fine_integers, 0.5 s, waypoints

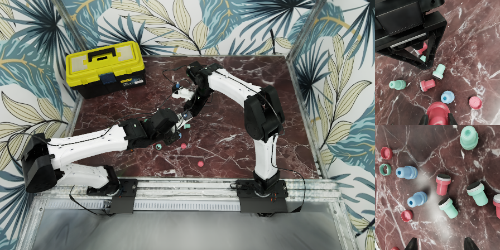R 297 -10 106, -17 40 -90, 85 -40 -34, 44. L 211 40 150, 55 -38 -74, -78 -54 -31, 17. Camera -159 -24 879, 46 2 -89, 1 -100 -2
29688,-1032,10597,-23111,-13902,-804,4354,21103,3996,14962,24812,-14801,11112,1655

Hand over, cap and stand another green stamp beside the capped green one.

33582,1430,7984,-21492,-20447,-2523,4432,18218,2800,10955,24961,-14022,6782,0
